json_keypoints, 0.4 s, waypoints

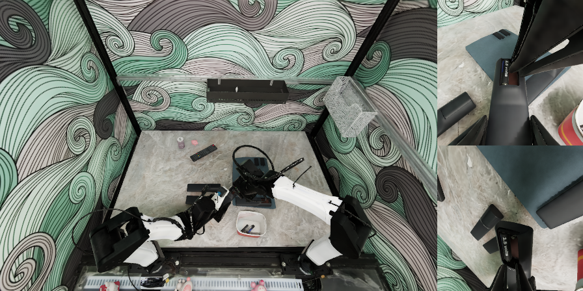R 267 -26 126, 29 38 -88, -64 -61 -47, 11. L 232 26 95, 66 -61 -45, -68 -73 0, 44. Camera -119 64 901, 64 -1 -77, 1 -100 2
{"right": {"points": [232.6, -71.5, 231.2, 276.7, -16.6, 132.8, 257.0, -35.4, 118.3]}, "left": {"points": [153.3, 98.8, 149.2, 210.4, 2.5, 95.3, 254.0, 49.6, 95.6]}}

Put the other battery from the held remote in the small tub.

{"right": {"points": [235.5, -71.1, 229.7, 280.9, -14.5, 132.9, 261.7, -33.4, 117.8]}, "left": {"points": [153.7, 98.1, 148.3, 226.4, 18.5, 94.7, 239.9, 33.2, 94.8]}}
